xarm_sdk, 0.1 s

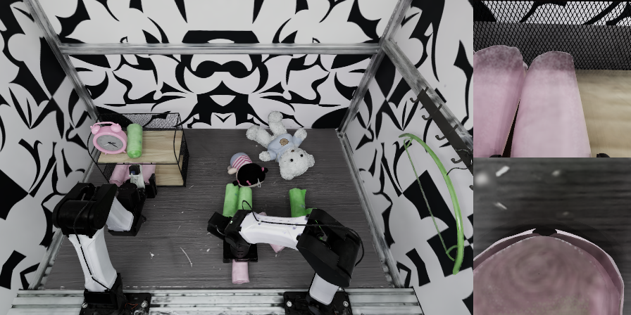R 138 -73 15, -2 -3 -100, 1 -100 3, 56. L 446 300 45, 97 4 -26, 4 -100 0, 54. Camera -127 -44 899, 62 -2 -79, -1 -100 2
right.set_servo_cartesian([138.5, -72.6, 15.0, 178.1, 1.4, 0.7])
right.set_gripper_position(548)
left.set_servo_cartesian([445.6, 300.3, 44.7, -179.9, -75.0, 2.0])
left.set_gripper_position(534)

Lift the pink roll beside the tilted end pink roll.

right.set_servo_cartesian([146.0, -68.1, 12.2, 180.0, 0.6, 0.2])
right.set_gripper_position(130)
left.set_servo_cartesian([444.1, 297.5, 43.7, -178.9, -75.4, -0.1])
left.set_gripper_position(585)
